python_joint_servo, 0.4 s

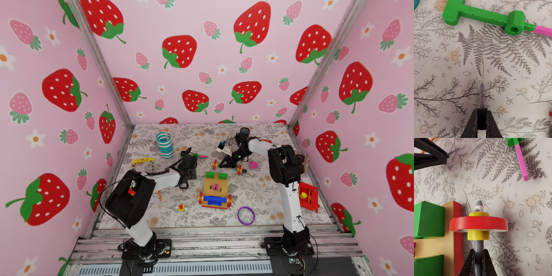R joints 19 133 97 -46 -50 -42, 396 -40 33, -15 76 -63, 85 -23 -47, 10. L joints -31 97 49 -9 -15 -31, 354 149 36, 58 -4 -81, 7 -99 10, 10. Camera -132 66 863, 67 -2 -74, -2 -100 1
right.servo_j([0.325, 2.329, 1.695, -0.801, -0.871, -0.740])
right.gripper.move(0.010)
left.servo_j([-0.537, 1.692, 0.849, -0.149, -0.262, -0.545])
left.gripper.move(0.010)

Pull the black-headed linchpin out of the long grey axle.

right.servo_j([0.325, 2.336, 1.691, -0.801, -0.858, -0.736])
right.gripper.move(0.000)
left.servo_j([-0.535, 1.669, 0.743, 0.034, -0.353, -0.419])
left.gripper.move(0.000)
